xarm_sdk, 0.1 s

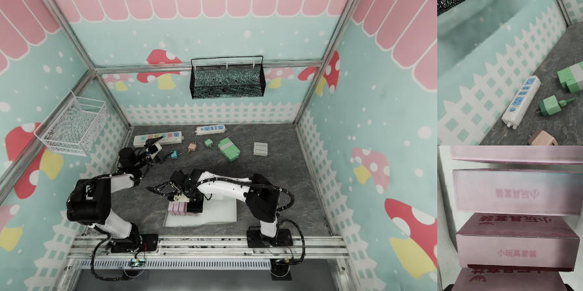R 137 24 95, -2 12 -99, 100 -3 -2, 65. L 402 172 202, 65 -76 -2, -65 -54 -53, 82. Camera -152 -93 922, 60 0 -80, -3 -100 -2
right.set_servo_cartesian([136.9, 24.2, 95.0, -178.6, -6.8, 87.9])
right.set_gripper_position(595)
left.set_servo_cartesian([402.5, 172.5, 201.7, -91.8, -58.2, -138.0])
left.set_gripper_position(755)

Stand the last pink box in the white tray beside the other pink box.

right.set_servo_cartesian([141.9, 26.2, 94.0, -179.8, -6.3, 87.1])
right.set_gripper_position(554)
left.set_servo_cartesian([402.6, 172.5, 201.7, -91.8, -58.2, -138.0])
left.set_gripper_position(767)
